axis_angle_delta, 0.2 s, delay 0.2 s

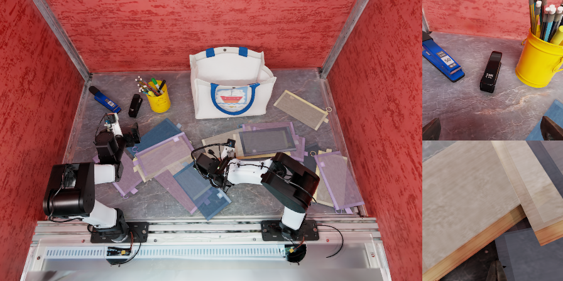R 256 -86 14, 57 -15 -80, -29 -96 -3, 0. L 391 321 97, 95 1 -33, 4 -99 9, 95. Camera -142 -30 982, 47 0 -88, -1 -100 -1

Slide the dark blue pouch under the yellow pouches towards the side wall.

right position: -1.2 -3.0 0.2; rotation: -0.67 0.66 0.34 1.8
